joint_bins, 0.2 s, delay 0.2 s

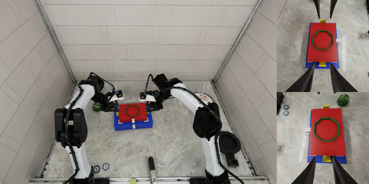R joints 27 128 117 -65 -34 -64, 393 -2 134, -9 59 -80, 99 10 -4, 40. L joints 0 111 95 -68 39 81, 384 186 156, 5 -64 -77, -100 -9 1, 39. Camera -122 66 886, 65 -1 -76, -1 -100 1

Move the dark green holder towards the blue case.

128 129 128 128 127 129 114 129 135 141 128 119 124 254
